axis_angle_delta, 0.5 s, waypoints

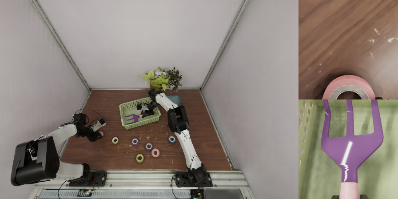R 415 5 44, -26 65 -71, 94 35 -2, 19. L 265 324 25, 24 -23 -94, -67 -74 0, 51. Camera -53 -64 794, 65 2 -76, 0 -100 -2

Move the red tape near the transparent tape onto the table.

right position: 0.0 -0.3 -1.6; rotation: -0.70 0.71 -0.01 1.4; gripper: 0.6
left position: -0.1 0.0 -0.1; rotation: -0.01 0.63 0.78 0.3; gripper: 3.9
